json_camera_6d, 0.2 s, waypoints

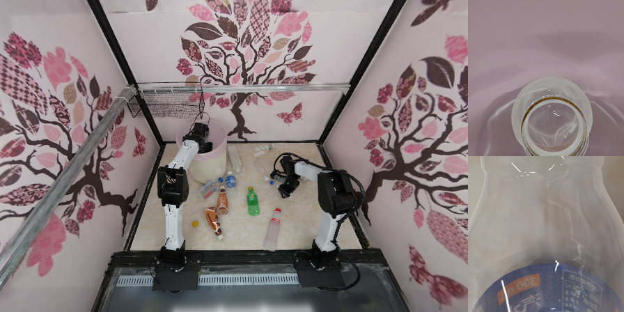R 296 209 956, 4 69 72, 71 -53 47, 55. L -164 -36 1007, 8 14 99, 99 11 -9, 39. Camera 897, -1 -64 -77
{"right": {"position": [0.296, 0.209, 0.956], "rotation": [-0.706, -0.496, 0.506, 0.707, -0.529, 0.468], "gripper": 0.055}, "left": {"position": [-0.164, -0.036, 1.007], "rotation": [0.118, -0.985, 0.125, 0.990, 0.106, -0.093], "gripper": 0.039}}

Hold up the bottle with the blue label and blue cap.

{"right": {"position": [0.292, 0.171, 0.920], "rotation": [-0.717, -0.514, 0.471, 0.697, -0.547, 0.465], "gripper": 0.045}, "left": {"position": [-0.163, -0.042, 0.999], "rotation": [0.119, -0.988, 0.101, 0.989, 0.109, -0.095], "gripper": 0.040}}
